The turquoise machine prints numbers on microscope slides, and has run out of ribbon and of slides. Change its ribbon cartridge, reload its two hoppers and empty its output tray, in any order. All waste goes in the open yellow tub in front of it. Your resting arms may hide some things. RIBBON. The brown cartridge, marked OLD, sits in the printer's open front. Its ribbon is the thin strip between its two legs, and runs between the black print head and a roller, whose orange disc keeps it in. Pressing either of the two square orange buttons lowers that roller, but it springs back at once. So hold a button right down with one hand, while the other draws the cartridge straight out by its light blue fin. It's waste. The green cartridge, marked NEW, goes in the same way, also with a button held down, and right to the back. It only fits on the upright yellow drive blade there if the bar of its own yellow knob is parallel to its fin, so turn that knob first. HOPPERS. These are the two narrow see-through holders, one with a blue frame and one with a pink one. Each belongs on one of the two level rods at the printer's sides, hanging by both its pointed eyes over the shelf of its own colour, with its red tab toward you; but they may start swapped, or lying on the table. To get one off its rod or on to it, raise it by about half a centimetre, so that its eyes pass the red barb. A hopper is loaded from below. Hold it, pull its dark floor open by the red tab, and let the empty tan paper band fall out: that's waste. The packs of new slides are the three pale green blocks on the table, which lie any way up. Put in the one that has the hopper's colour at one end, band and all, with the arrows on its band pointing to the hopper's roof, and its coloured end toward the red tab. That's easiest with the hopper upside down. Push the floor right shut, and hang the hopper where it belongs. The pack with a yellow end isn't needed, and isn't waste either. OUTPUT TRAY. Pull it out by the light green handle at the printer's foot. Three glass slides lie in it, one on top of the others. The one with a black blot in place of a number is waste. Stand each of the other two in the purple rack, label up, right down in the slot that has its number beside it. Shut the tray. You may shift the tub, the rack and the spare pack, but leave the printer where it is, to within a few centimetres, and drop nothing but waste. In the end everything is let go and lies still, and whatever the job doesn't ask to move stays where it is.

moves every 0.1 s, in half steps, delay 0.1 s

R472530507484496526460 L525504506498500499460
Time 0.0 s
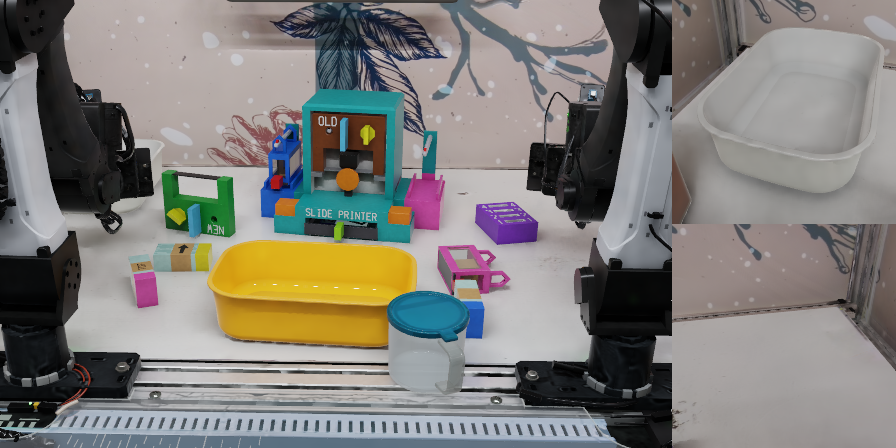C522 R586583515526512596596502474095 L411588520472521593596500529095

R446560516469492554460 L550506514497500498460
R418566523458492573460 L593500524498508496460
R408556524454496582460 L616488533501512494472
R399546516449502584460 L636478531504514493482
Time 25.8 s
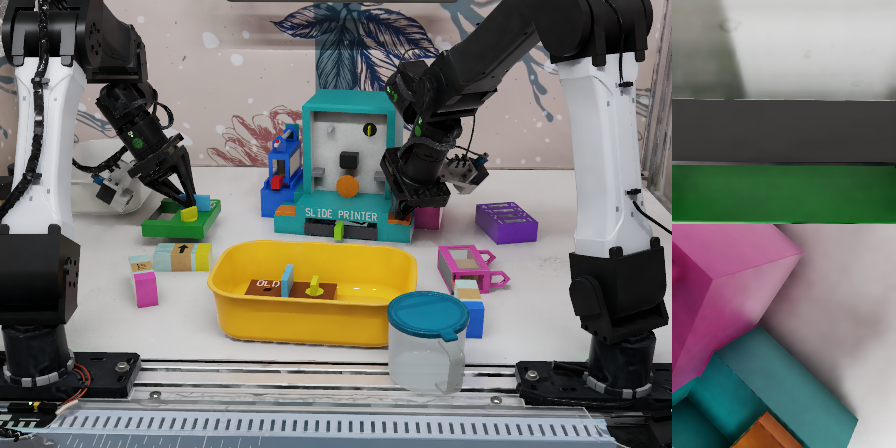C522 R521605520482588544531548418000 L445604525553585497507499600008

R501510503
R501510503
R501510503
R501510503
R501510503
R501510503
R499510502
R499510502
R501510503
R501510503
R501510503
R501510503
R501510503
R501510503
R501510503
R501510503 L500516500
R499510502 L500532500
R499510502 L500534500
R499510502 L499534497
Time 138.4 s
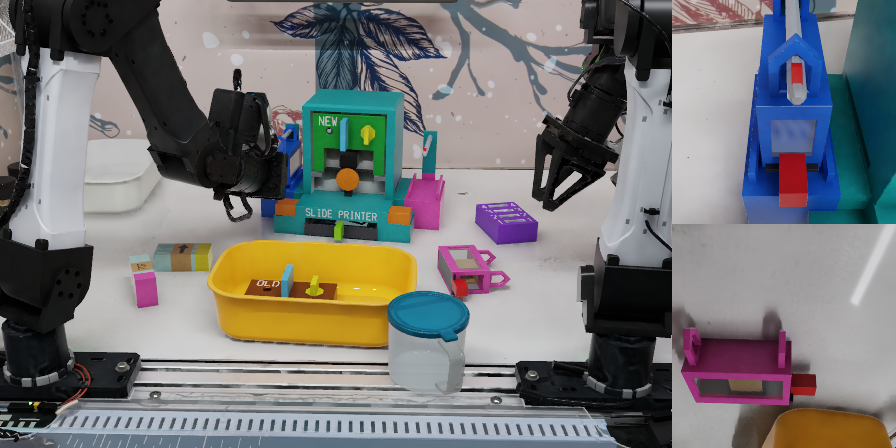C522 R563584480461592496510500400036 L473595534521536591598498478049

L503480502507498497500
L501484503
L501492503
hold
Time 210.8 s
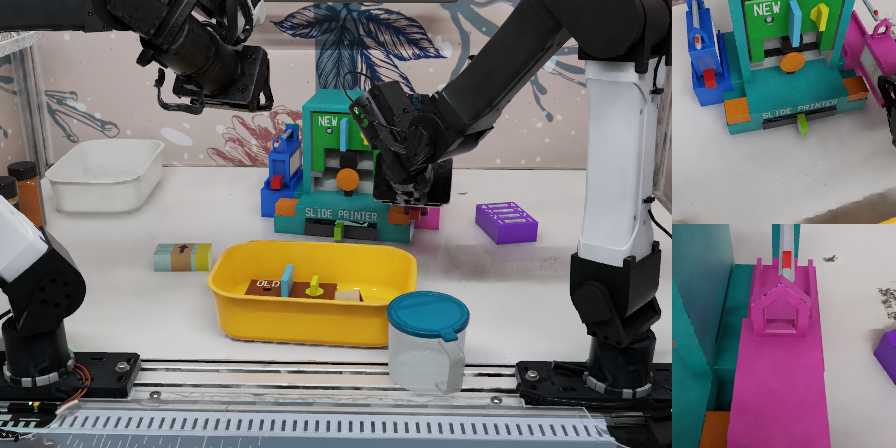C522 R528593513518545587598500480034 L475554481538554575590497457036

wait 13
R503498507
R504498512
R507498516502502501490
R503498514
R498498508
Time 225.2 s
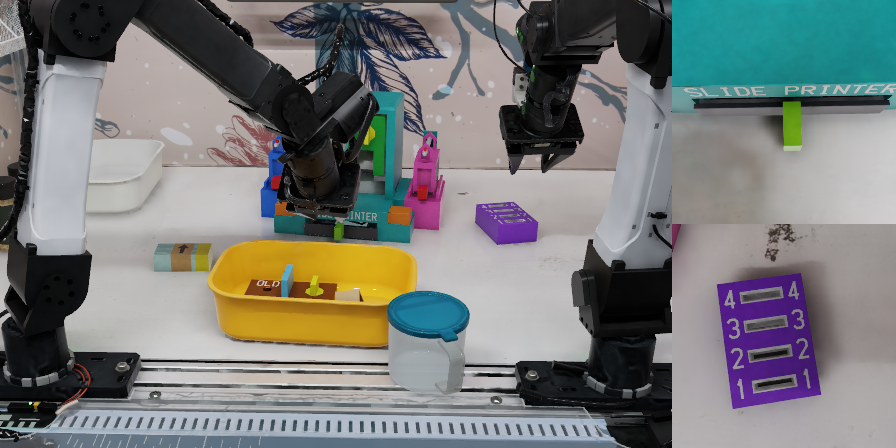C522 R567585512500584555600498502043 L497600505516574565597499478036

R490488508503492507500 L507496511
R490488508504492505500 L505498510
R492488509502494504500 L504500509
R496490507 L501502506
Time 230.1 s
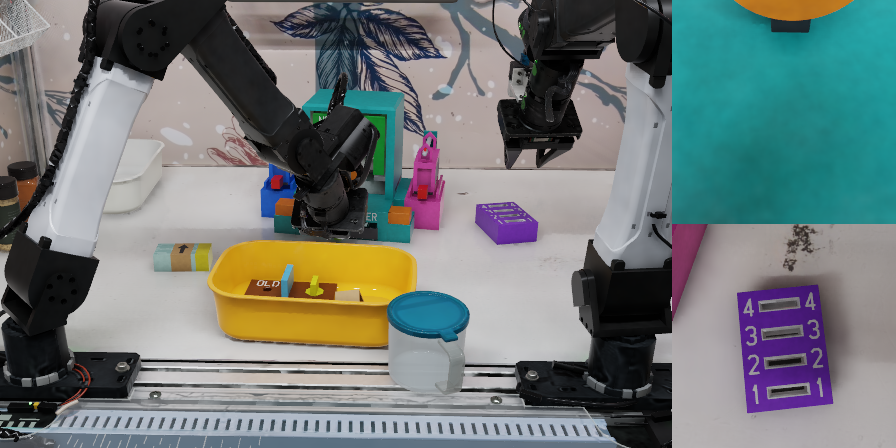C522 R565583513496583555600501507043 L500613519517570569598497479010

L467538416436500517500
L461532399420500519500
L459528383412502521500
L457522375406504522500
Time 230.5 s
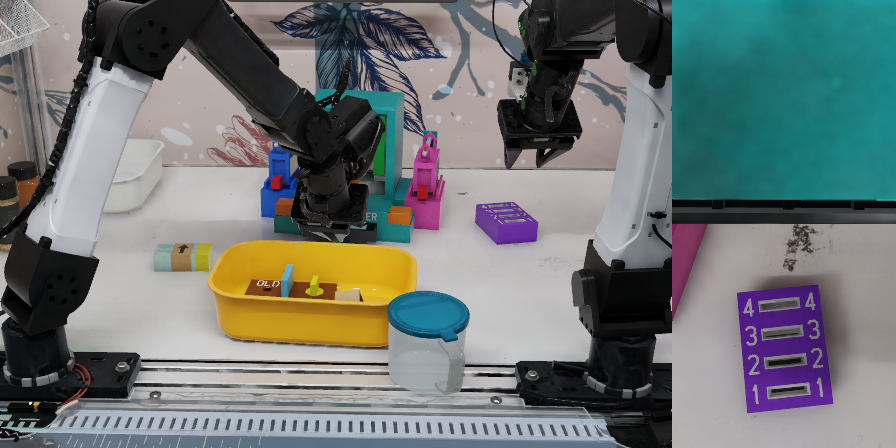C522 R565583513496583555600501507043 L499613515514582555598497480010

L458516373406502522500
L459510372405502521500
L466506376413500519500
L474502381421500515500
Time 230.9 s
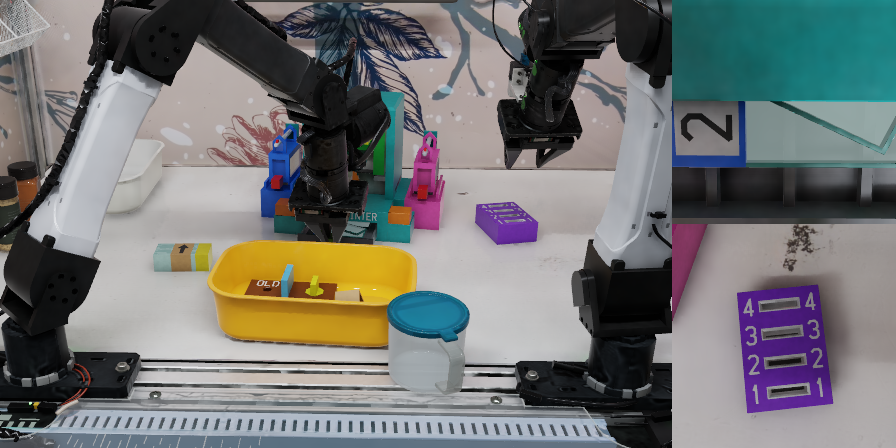C522 R565583513496583555600501507043 L498613507508596526598497481010

L477502397439500512500
L477502411453500508500
L480502422463500508500
L482502430468500506500
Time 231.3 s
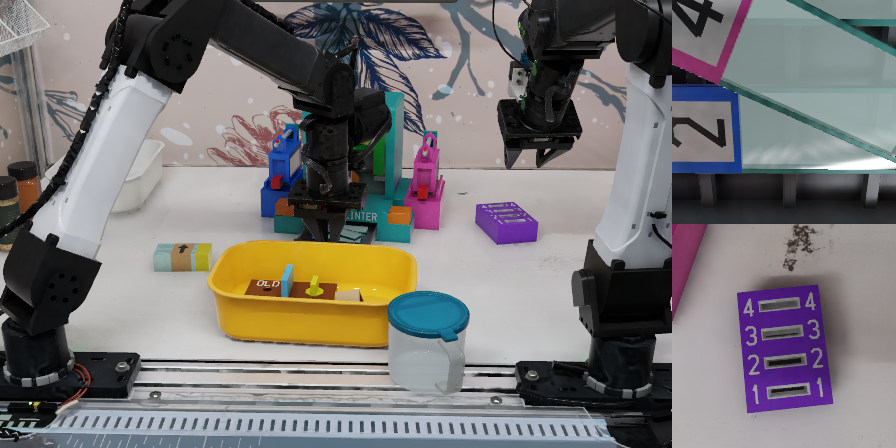C522 R565583513496583555600501507043 L497613501505599509598497481010

L483502436470500507500
L484502438471500506500
L483502443474500505500
L486502454478500505500
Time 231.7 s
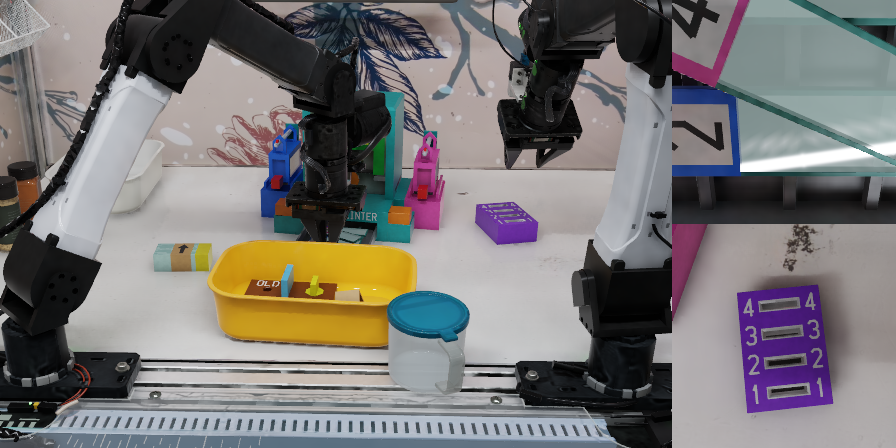C522 R565583513496583555600501507042 L496613498504600504598497482010

L487502464483500504500
L490502475488500504500
L492502486493500503500
L494502494
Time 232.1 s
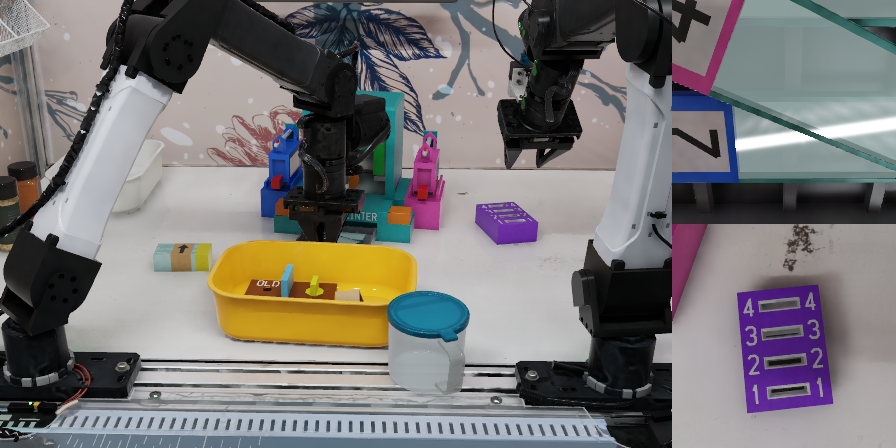C522 R565583513496583555600501507042 L495613493503600496598497482010

L496502500
L494502501
L494502501
L496502500
L494502501
L496502500
L496502500
L497502501
L497502501502500501528
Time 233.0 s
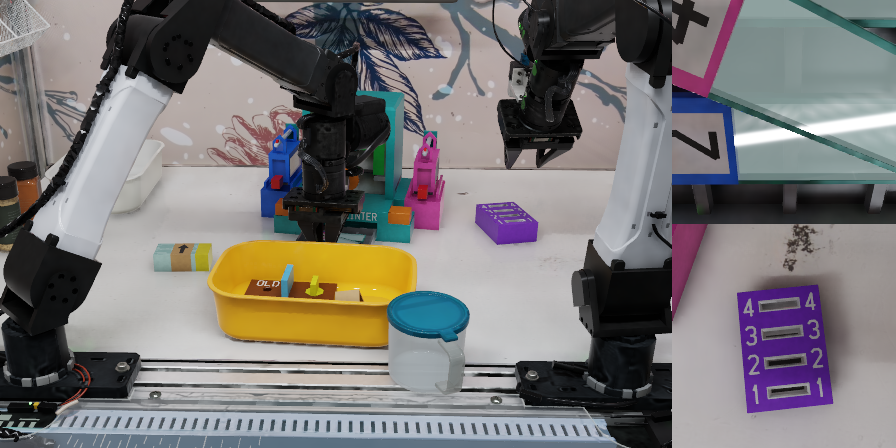C522 R565583513496583555600501507042 L495613493503600495598497482010

L497502501502500501528
L501498510504500500516
L513492529514500497500
L516490531515500495500
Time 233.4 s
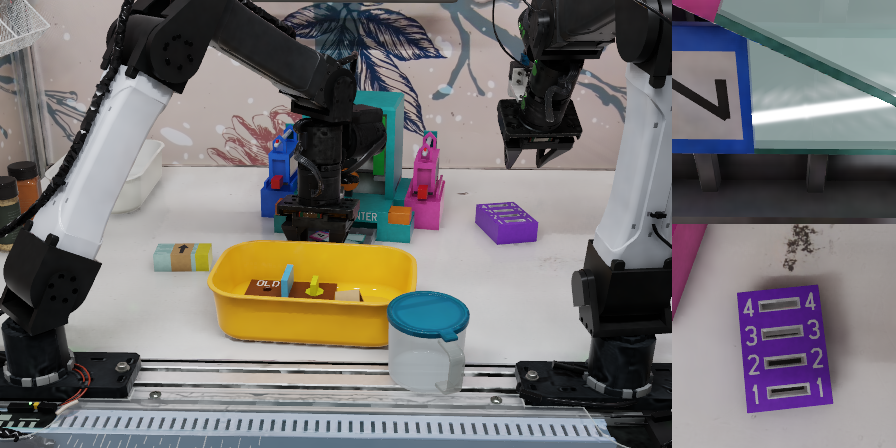C522 R565583513496583555600501507042 L493615489500599489598498482037

L514490530515500495500
L506468525510500499500
L493448515505502503500
L492436509502508504500
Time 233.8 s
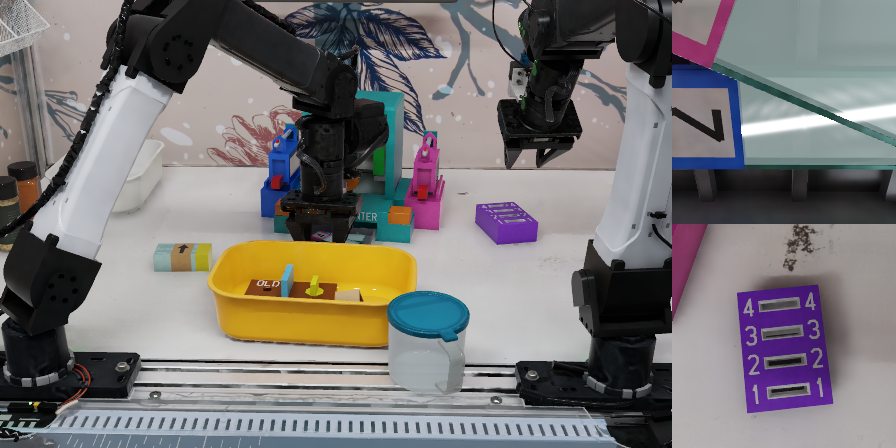C522 R565583513496583555600501507042 L494613492502600493598497482037

L488436504501516503500
L486452503498534503500
L487464506498550503500
L487472513499566502500
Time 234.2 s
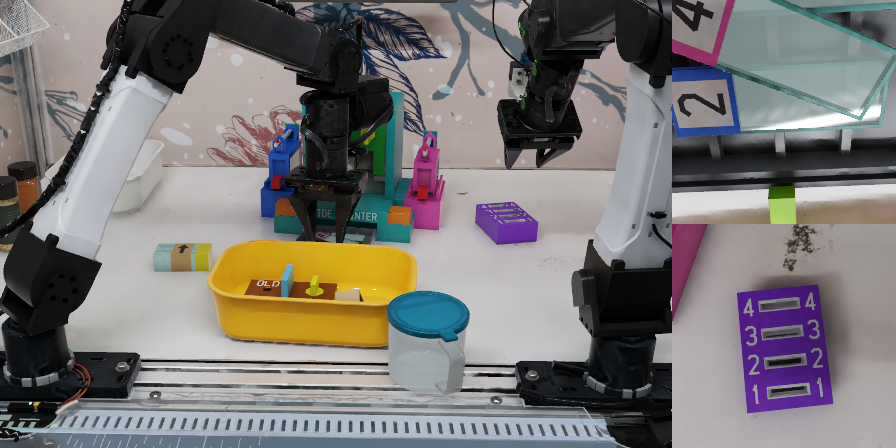C522 R565583513496583555600501507042 L496605493501600494596497473037

L487480520497578501500
L489486526496588502500
L488494530496594502500
L489502529495598504500
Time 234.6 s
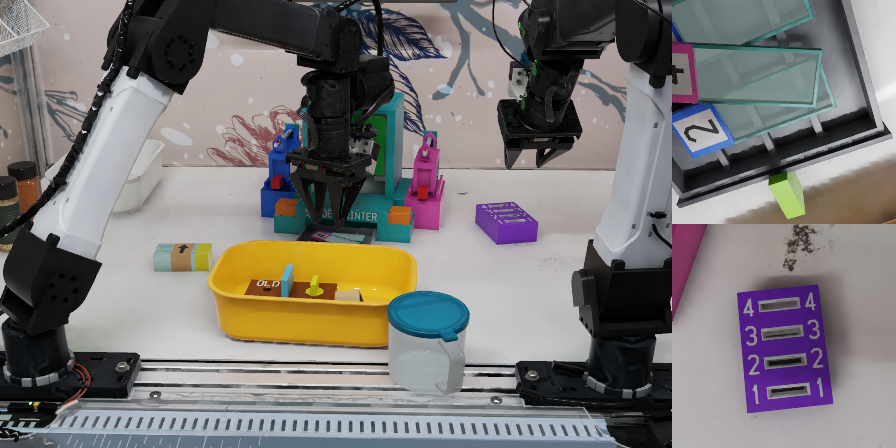C522 R565583513496583555600501507042 L497600497502600496581496441037

L489502526494600506500
L492500528495600504500
L492498528494600501500
L492498528494596501500
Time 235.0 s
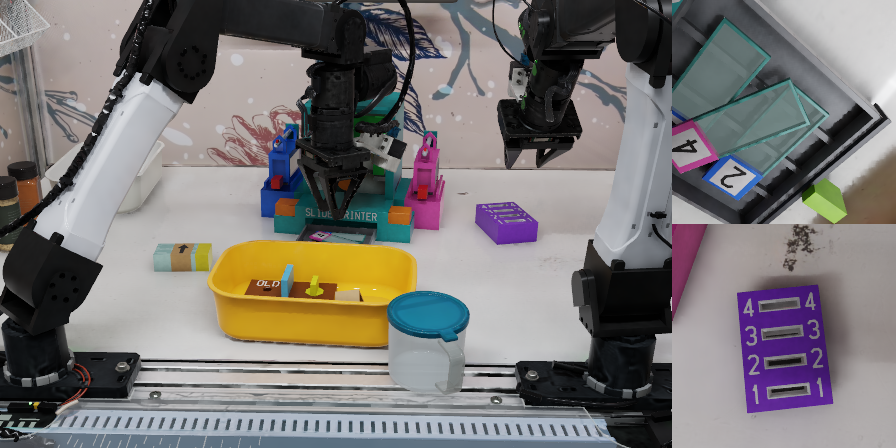C522 R565583513496583555600501507042 L498598502501600497546496411037

L491500530496594502500
L497502528497584501500
L500504523499576502500
L501506517497558501500
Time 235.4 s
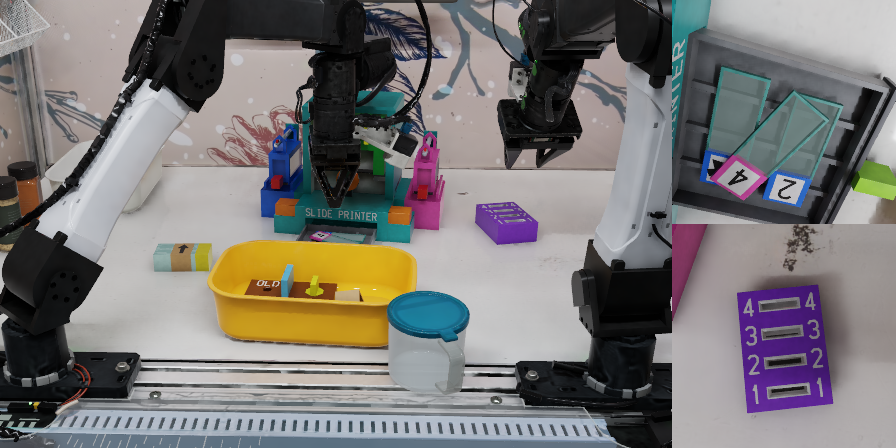C522 R565583513496583555600501507042 L498596508501600499505499400037

L500508512497544501500
L495510504497528501500
L492512502496516502500
L493514500494508501500
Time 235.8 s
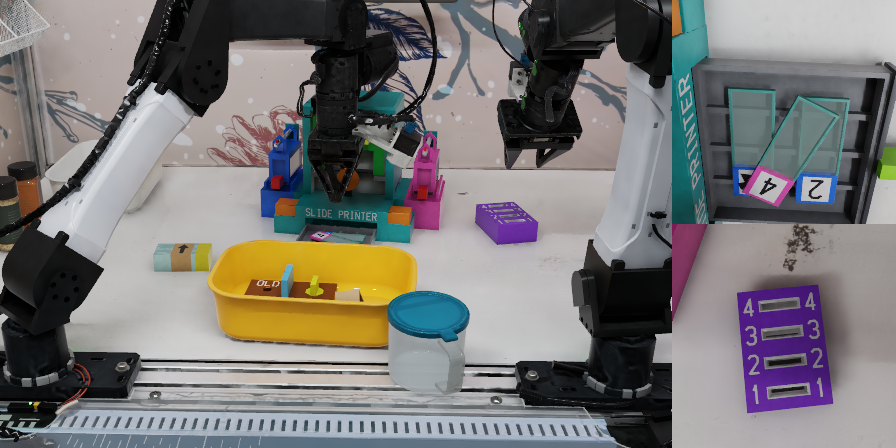C522 R565583513496583555600501507042 L500595510501600500484500401037

L491514499494504501500
L493514500
L493514500
L494514499
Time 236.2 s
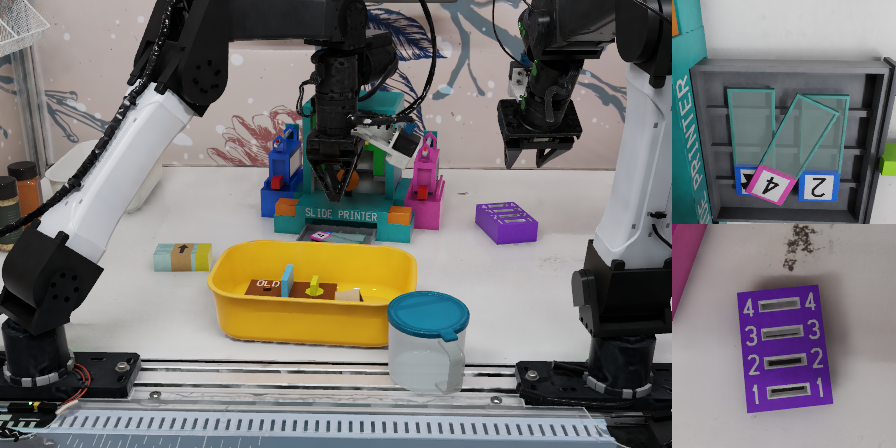C522 R565583513496583555600501507042 L499595510501600500481500402037

L495512497
L499512494
L501510494
L501506494
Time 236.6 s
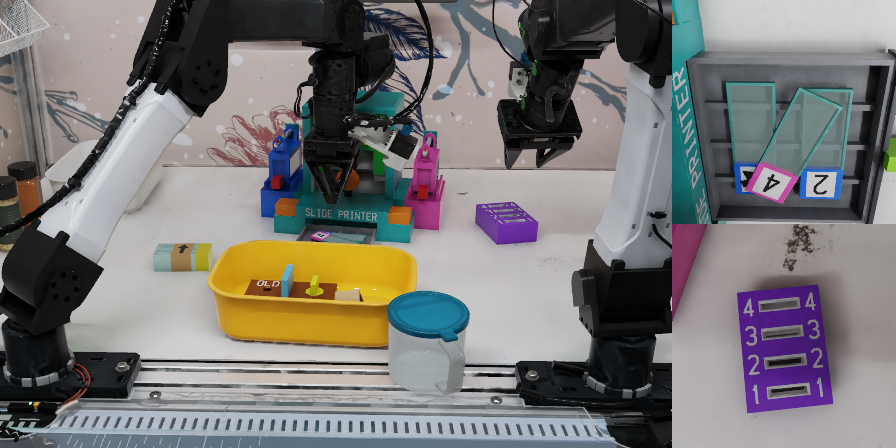C522 R565583513496583555600501507042 L498596511501600499481499402037

L502502497
hold
hold
hold
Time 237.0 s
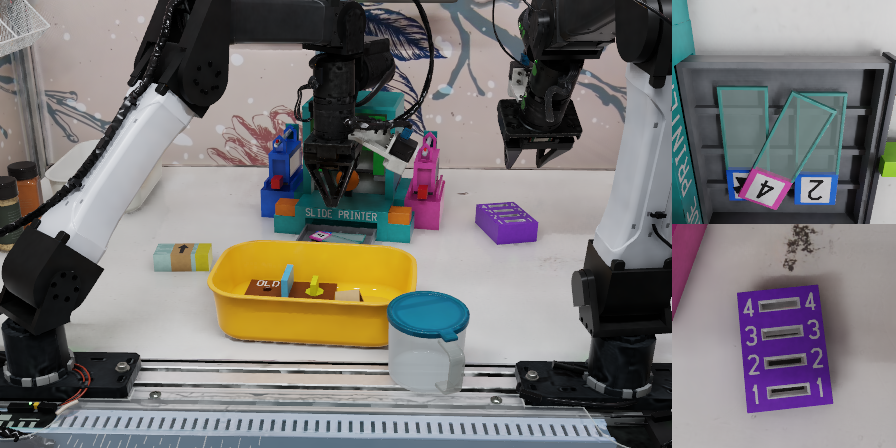C522 R565583513496583555600501507042 L498596510501600498481498402037

L502504501500504500500
L502510501500510500500
L502514501502514501500
L501518503502518501500
L501520503503520499500
L504518505504520498500
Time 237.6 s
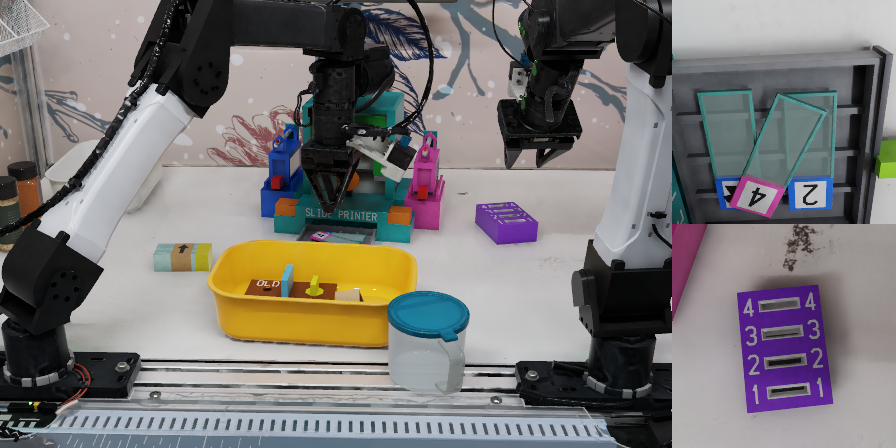C522 R565583513496583555600501507042 L498599509499600496475496403037

L504512505504516498500
L506504509505516496500
L506504509505518496500
L503508507504518498500
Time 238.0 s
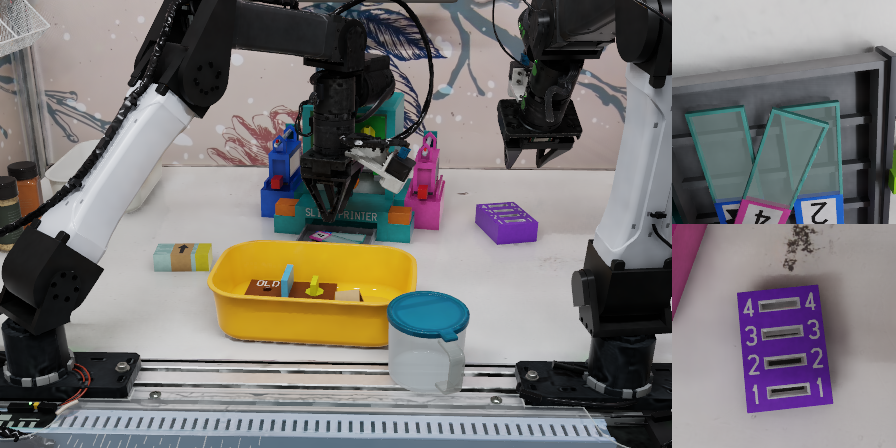C522 R565583513496583555600501507042 L498602510499600496468496405037

L501512506504520498500
L503512507504520498500
L503512507504520498500
L505506508505516496500
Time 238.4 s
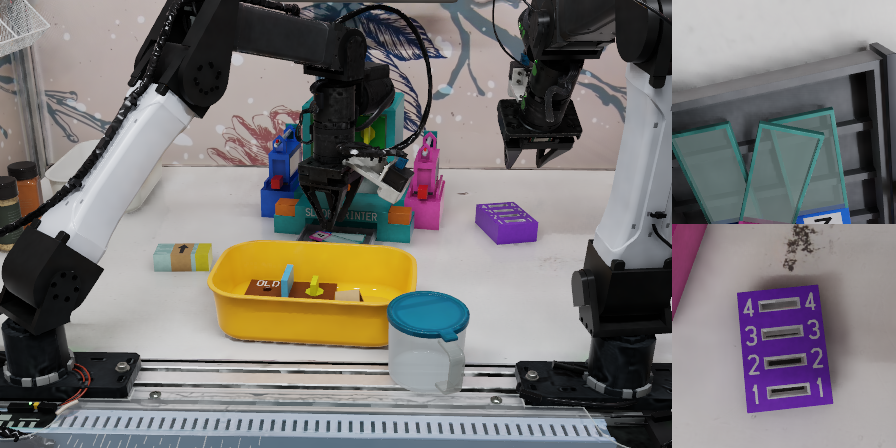C522 R565583513496583555600501507042 L498605509498600496459496409037

L503508507505516496500
L503510507504516498500
L504508509505518496500
L504506509505518496500
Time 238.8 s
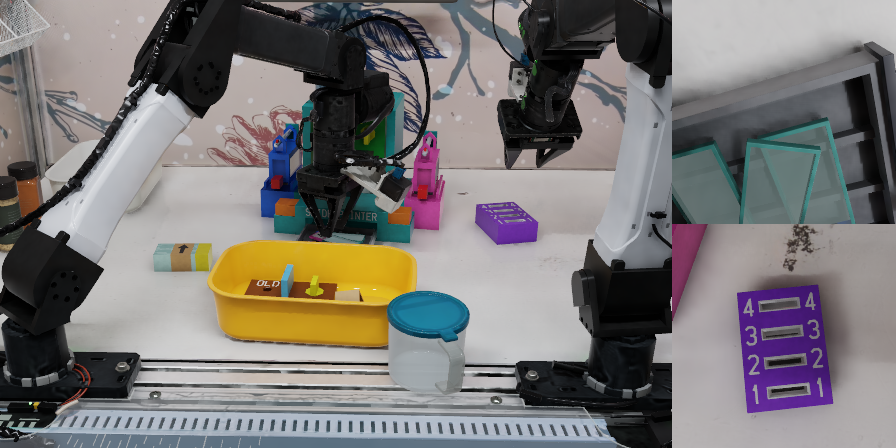C522 R565583513496583555600501507042 L498608509498600496452496412037

L503512507504520498500
L503510507504520498500
L502508508504516498500
L500504507504510498500
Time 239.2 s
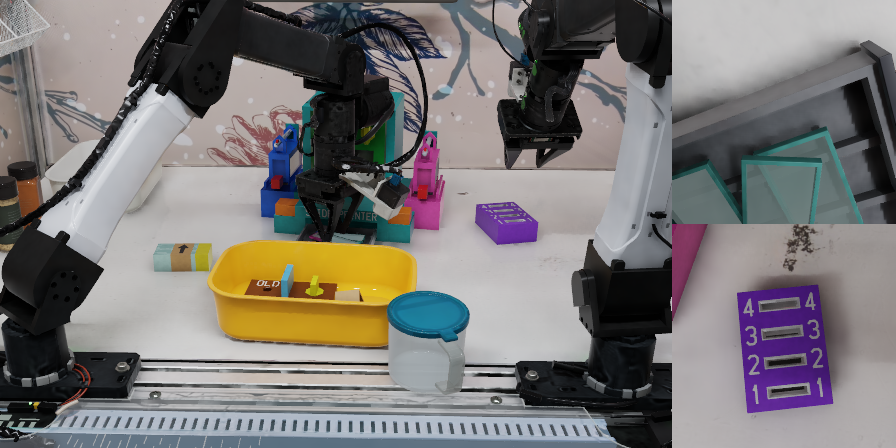C522 R565583513496583555600501507042 L498610510499600497445497417037

L501502506503506499500
L500498504
L500496504
L500498504
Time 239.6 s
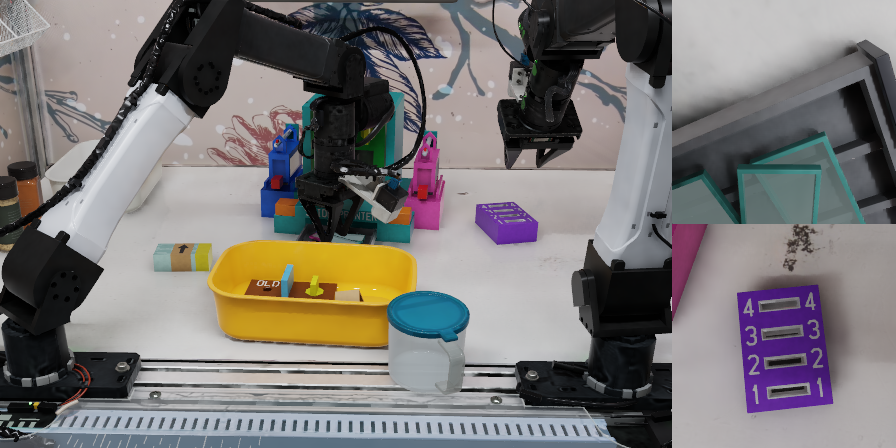C522 R565583513496583555600501507042 L498611510499600497442497419037

L500498504
L500500504
hold
L498502503
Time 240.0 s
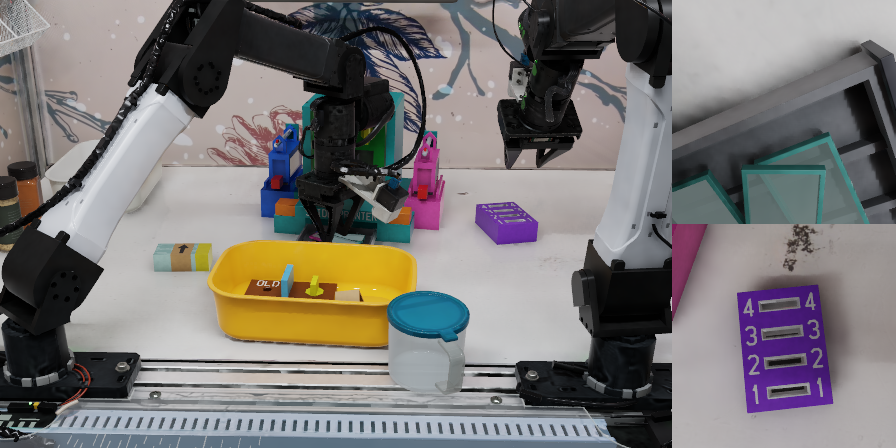C522 R565583513496583555600501507042 L499611510499600498442498419037

L496502502
L496504502
L497504501
hold
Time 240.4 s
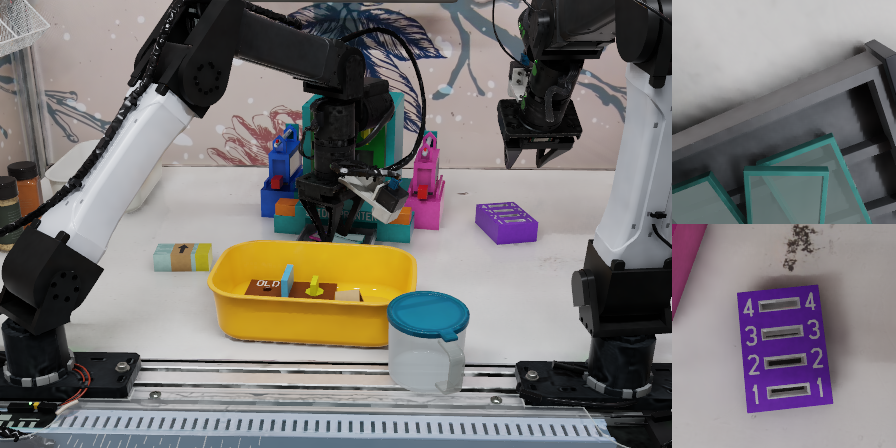C522 R565583513496583555600501507042 L499611510500600498441498419037

L497504501
L497504501
L497504501
hold
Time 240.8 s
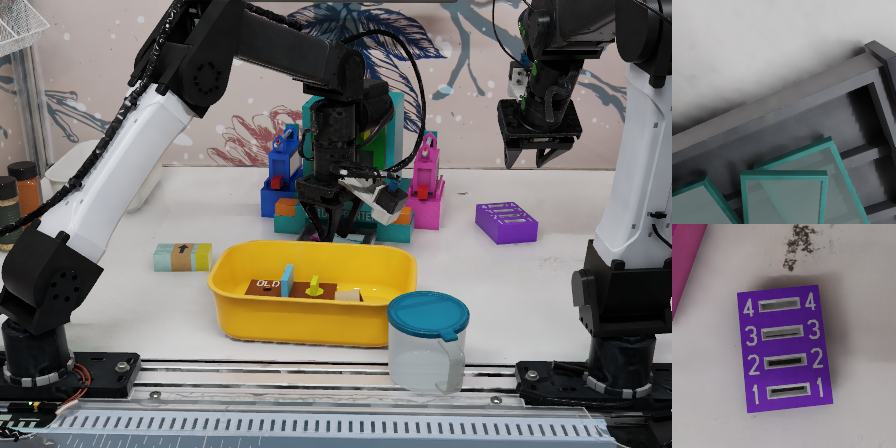C522 R565583513496583555600501507042 L498612510499600498441498419037

L499502502
L499504502
L497504501
L497504501
L497504501
L499504502
